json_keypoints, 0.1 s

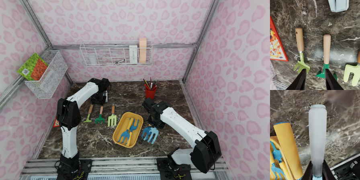R 197 -213 139, 17 -13 -98, -54 -84 1, 18. L 382 210 112, 5 30 -95, 0 -95 -30, 33. Camera -152 -79 873, 66 0 -75, -2 -100 -2
{"right": {"points": [176.3, -198.1, 256.5, 207.4, -197.2, 139.0, 186.9, -229.1, 139.5]}, "left": {"points": [375.6, 173.2, 226.6, 381.8, 184.5, 104.4, 381.7, 234.8, 120.5]}}

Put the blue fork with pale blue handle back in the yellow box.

{"right": {"points": [183.0, -154.8, 261.8, 209.1, -162.7, 144.5, 197.9, -179.3, 144.9]}, "left": {"points": [375.8, 172.9, 226.4, 382.0, 183.9, 104.0, 382.0, 235.2, 120.5]}}
